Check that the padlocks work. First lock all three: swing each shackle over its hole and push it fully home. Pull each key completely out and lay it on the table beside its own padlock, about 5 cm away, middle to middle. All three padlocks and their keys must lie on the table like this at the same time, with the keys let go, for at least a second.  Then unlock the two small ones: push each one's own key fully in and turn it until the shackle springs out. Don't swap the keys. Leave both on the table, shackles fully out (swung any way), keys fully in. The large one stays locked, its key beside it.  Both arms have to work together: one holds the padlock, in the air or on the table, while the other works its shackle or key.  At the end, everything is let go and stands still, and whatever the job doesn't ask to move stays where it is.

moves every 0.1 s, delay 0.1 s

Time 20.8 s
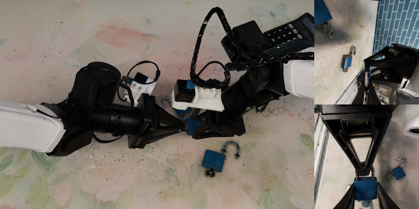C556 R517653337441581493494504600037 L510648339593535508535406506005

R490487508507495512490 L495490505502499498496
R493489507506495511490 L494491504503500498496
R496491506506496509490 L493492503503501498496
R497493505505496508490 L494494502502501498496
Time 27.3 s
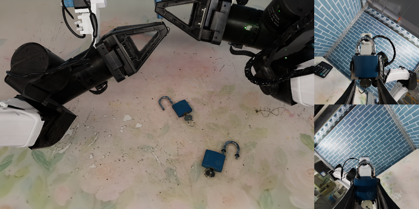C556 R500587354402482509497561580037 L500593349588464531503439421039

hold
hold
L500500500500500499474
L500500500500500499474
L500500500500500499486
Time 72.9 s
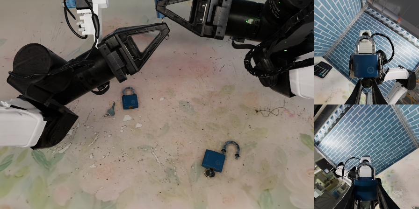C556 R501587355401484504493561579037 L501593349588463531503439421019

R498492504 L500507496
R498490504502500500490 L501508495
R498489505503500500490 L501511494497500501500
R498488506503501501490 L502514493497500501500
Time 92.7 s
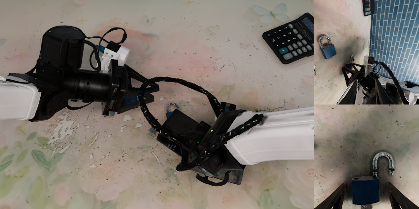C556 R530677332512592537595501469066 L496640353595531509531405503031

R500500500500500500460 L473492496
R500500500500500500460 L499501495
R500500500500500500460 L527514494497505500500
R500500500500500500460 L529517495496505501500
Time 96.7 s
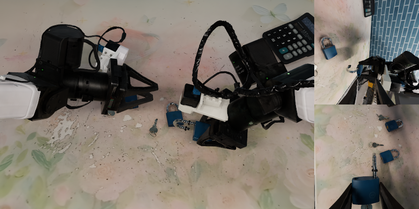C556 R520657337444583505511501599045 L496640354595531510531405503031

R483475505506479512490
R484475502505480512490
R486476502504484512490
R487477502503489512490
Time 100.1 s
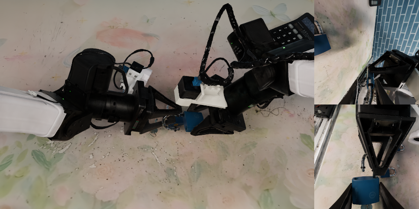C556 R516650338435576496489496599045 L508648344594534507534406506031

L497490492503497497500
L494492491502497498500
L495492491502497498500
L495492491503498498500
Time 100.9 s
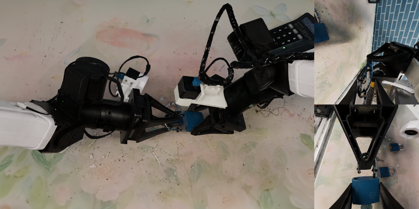C556 R516651339435576496489496599045 L506647340594533508533406505031

L498494498502498498500
L498494498502498498500
L498494499502498498500
L499494499502498498500
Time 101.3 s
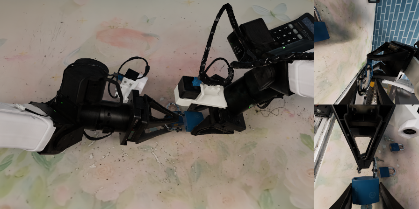C556 R516651339435576496489496599045 L506646340594533509533406505031

L500496500
L500498501
hold
hold
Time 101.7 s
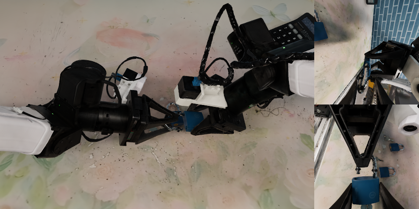C556 R516651339435576496489496599045 L506645339594532510531405505031

hold
hold
hold
hold
L500501500507502501470
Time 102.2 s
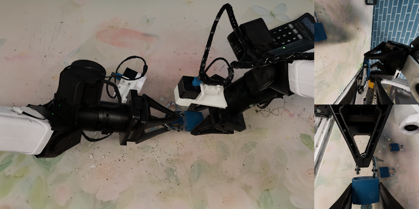C556 R516651339435576496489496599045 L506645339594531511531405504031

L500502500513505502470
R499500499 L501502500513504502488
R497499499 L503500501510504501495
R488495498500500502490 L509501502506502501495
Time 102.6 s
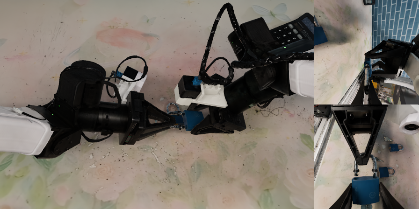C556 R516650339435576496489495599045 L506645339594532511532405497006

R479490497499500503490 L516501502504502500495
R469485496499500505490 L524501504503502500495
R461479497500500507490 L530500505503501500495
R459475498500499510490 L528496506501500499495
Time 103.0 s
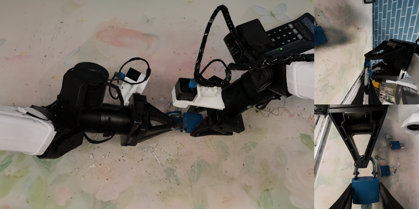C556 R516652338440580497492497600045 L507647339594533509533406496006

R457470498500497515490 L524491506498498498495
R454466499500495520490 L521487506496497497495
R457466500500495521490 L518486506495496496495
R457466500500494522490 L518485507493495496495
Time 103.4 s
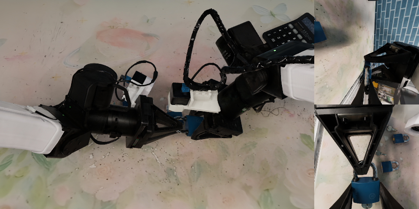C556 R517654337446584498495499600045 L509649339594534508534406500006

R456466501501494522490 L518485507491495496495
R456466502502494522490 L518484508489494495495
R455466503503494523490 L517483509487493495495
R463470506504493522490 L511483509491494495495
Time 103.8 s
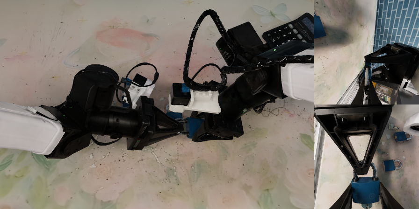C556 R517654336447585496496502600045 L510649338594535507534406505006

R469473508506493521490 L505482510495495496495
R474475509506492520490 L502482509498496496495
R475477509506492520490 L501483509498496496495
R479480509506493518490 L498484508500497496495
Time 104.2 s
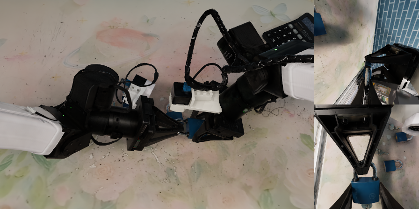C556 R517653336445583495496503600045 L509649338593535508534406507006

R483483509506493516490 L497486507500498497495
R486486508506494514490 L496488505501498497495
R489489507506495512490 L495490504501499498495
R492492506505495510490 L494492503502500498495
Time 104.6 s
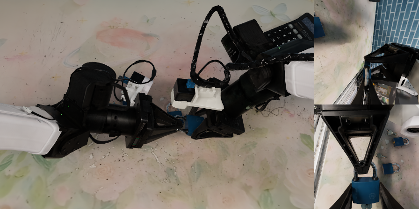C556 R516652337441580495493501600045 L509647338594534509533406506006

R495494506505495508490 L493493503
R498496505504496507490 L493494501501500498495
R498497504504496506490 L493496501
R499498504504497505490 L494497501
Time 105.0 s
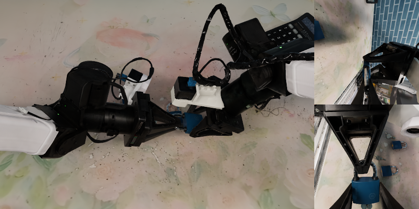C556 R515651337438578495492499600045 L508646339594533510533405503006

R500499504503497504490 L495498501
R500500503503497504490 L495498501
R500500503503498504490 L495499500
R501501503503498503490 L496499500
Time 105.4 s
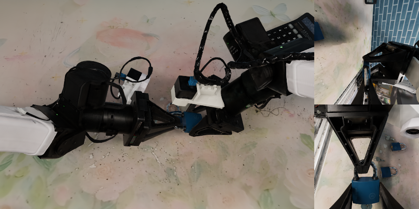C556 R515650338436577495491498600045 L507645339594532511532405502006

R502502502502498502490 L497500500
R502502502 L498501499
R503503502 L498501499
R503504501 L498502499
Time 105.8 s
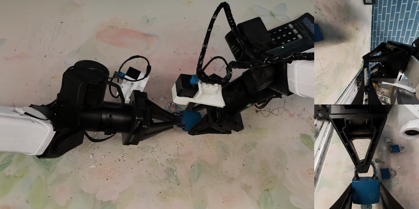C556 R515649338434575495490498600045 L507644339594531511531405501006

R503504501 L498502499
R503504501 L498502499
R503504501 L498502499
R503504501 L498502499497500501535
R503504501 L498502499497500501535
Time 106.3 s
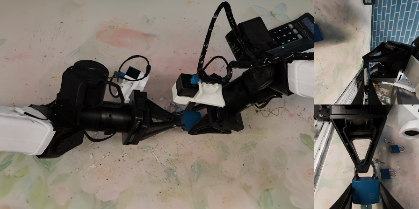C556 R515649338434575495490497599045 L507644339595531511531405502011

R502505500 L499503498498501501524
R500505497 L502504496
R499504497 L503504496
R499503498 L503504497
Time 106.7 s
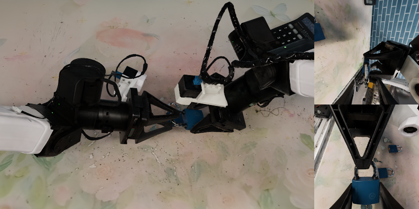C556 R516650339434575497489494599045 L506644340595531510530405505039

R500502498 L489498497
R500502498 L475493497
R503494500495502503490 L472489496506499499500
R507487501493503507490 L474486498510498497500
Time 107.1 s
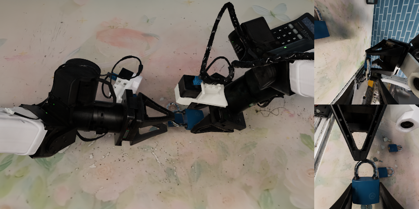C556 R516650339435576497489494599045 L502643339594531511531405505039

R504472503489505513490 L479483498516498495500
R500458506486506519490 L479476502520497493500
R492446507485506523490 L481464507525496490500
R488441507484506525490 L485456510529496489500
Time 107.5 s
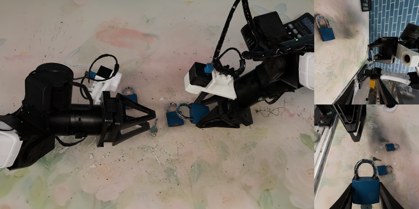C556 R518645341428569496496502600045 L494639338595526517527404496039

R486443505482505525490 L489453510530496488500
R486443504481505526490 L490453510530495489500
R486443505481506526490 L491452511530495489500
R486442506481506526490 L491450512530494489500
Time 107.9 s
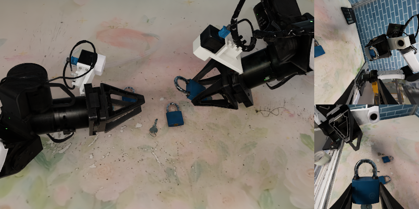C556 R515629345414550494503518598045 L490626340596509526516406471039

R485438508483506527490 L492449513530493488500
R485433509485506528490 L493449512530492488500
R485431508487506528490 L495448513531492488500
R485432507487505527490 L496448514531491488500
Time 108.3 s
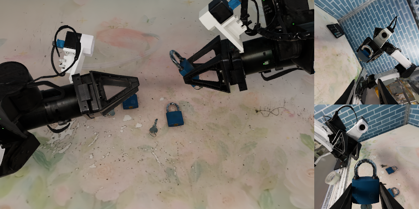C556 R511616349404529497508537593045 L488614341596492528508414450039

R484432509488505527490 L500448516531490487500
R483430509490505526490 L503443517532489486500
R481428507491505526490 L509448514530490487500
R481429507493506525490 L511456509526491488500
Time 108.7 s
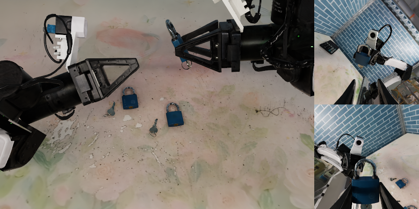C556 R507605352400509501506553585045 L489606344593479531504425434039

R487445508496506520490 L508467505520493490500
R487458509496508517490 L506473507514493492500
R487466511496509516490 L506476508510494494500
R490472510498508513490 L505478508508495495500
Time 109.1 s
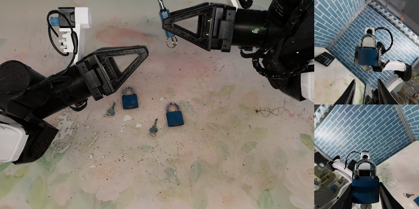C556 R502592352400493502498560580045 L493601345590469529502435424039

R496478510501507510490 L507482509506495496500
R501482510503507507490 L509485511504495497500
R502483509505507506490 L512486511503496497500
R502485508506506505490 L511488512503496497500
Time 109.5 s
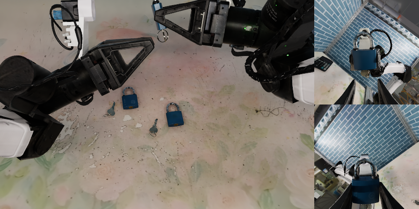C556 R500590353401488505496565576045 L495597345590466528501438422039

R502485507506506505490 L509491512502496498500
R501487506505505504490 L508492512501496498500
R501489504504504503490 L508490510501496498500
R500493502503502502490 L509490510501496498500
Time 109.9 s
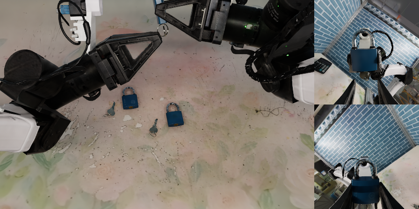C556 R500588355402485509498562578045 L498595347589465528501439421039

R500495501 L508492510501496498500
R499496499 L505494510501496498500
R499497499 L503496509501496499500
R499498499 L502495508501496498500
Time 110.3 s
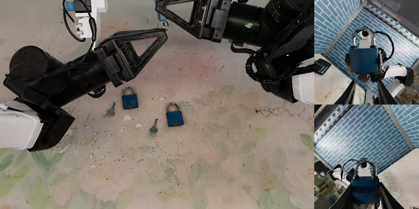C556 R501587355402484510498561579045 L500595347589465528501438421039

L502494507502496498500
L502493507502496498500
L501494506502497498500
L500495504
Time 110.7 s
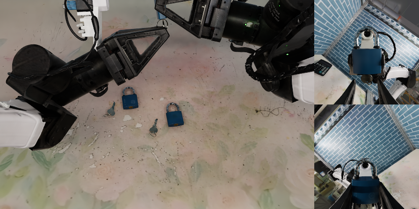C556 R500586355402483510498560580045 L501594348589464530502439421039

L499498502
L499498500
L499497499
L499498498
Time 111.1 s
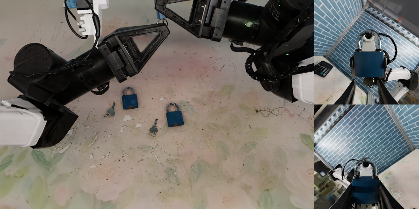C556 R500586355402483510498560580045 L501594349588464531503439421039

L500498498
L500498499
hold
hold
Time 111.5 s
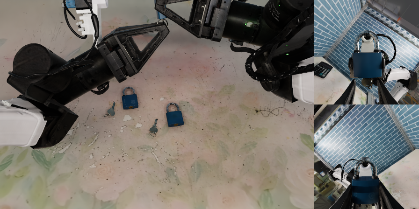C556 R500586355402483510498560580045 L500593349588463531503440420039

hold
L501501499
L502501498
L502501498
L502501498
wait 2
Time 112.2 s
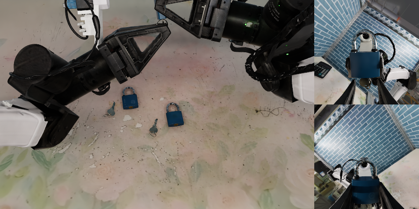C556 R500586355402484510498561579045 L501593348588463530502440420039

hold
hold
L500502500499499500474
L500503501499499500474
L500503501499500500485
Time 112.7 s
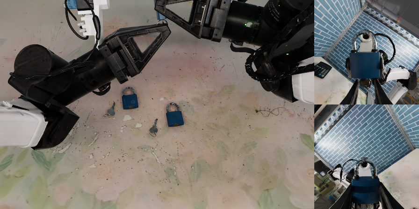C556 R500586355402484509497561580045 L501593349588463531502440420024

L500503499499500500495
L500502499499500500495
L500503500499500501495
R500500501 L500504499499501501505
R500499502 L501504498
R500498502501500500490 L501505498
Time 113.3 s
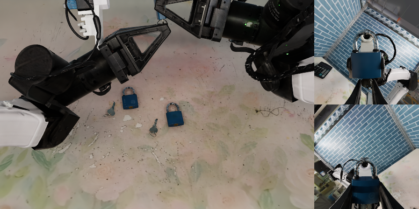C556 R500586355402484509497560580045 L501593349587463531503440420019

R500497502 L501506498498500501500
R499496503 L501507497
R499495503 L502509496
R499494504502501500490 L502511495497501501500
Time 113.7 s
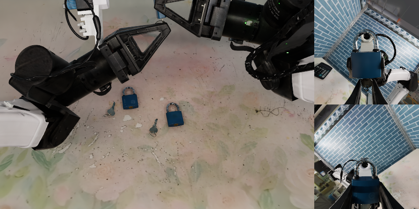C556 R500586355402484509497560580045 L501593349587462532503440420019

R500493504 L503513494497502502500
R499491505503501501490 L503515493497502502500
R500488506503502502490 L504517493496503503500
R500486508504502502490 L505520492496503503500
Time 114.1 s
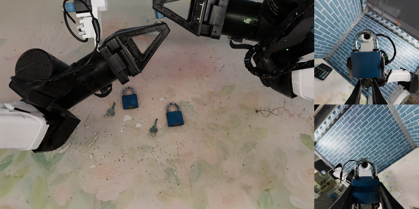C556 R499586355401485507496561579045 L501593349585460534504439421019

R501483509505504502490 L506522491495504504500
R501483509505504503490 L507522491495504504500
R502484509504505504490 L508522492495505505500
R503484509504505504490 L509523492495506506500
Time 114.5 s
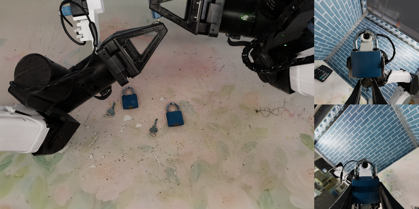C556 R498585354401487504495561579045 L500593348583458536504440420019

R503484509504506504490 L509523492495506506500
R503484508504506504490 L510523492495506506500
R503484508504506504490 L510523492495506506500
R504484508505506504490 L510522493495506506500
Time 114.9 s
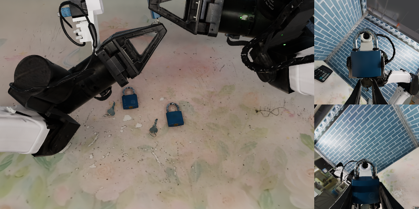C556 R498586354401487504495561579045 L499593348583458536504440420019

R504485508505506504490 L510522493495506507500
R504486508504506504490 L510523493495506507500
R502498500 L505517498496504505500
R500512496497497498490 L500507502498501502500
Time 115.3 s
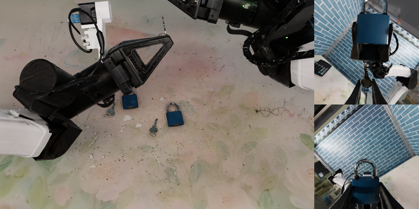C556 R499578358403480511498555584045 L502598346587463533503437422019

R499516495496496496490 L499503502
R499516494496496496490 L498500501
R499515494496496497490 L498500501
R499511495497496497490 L499499501
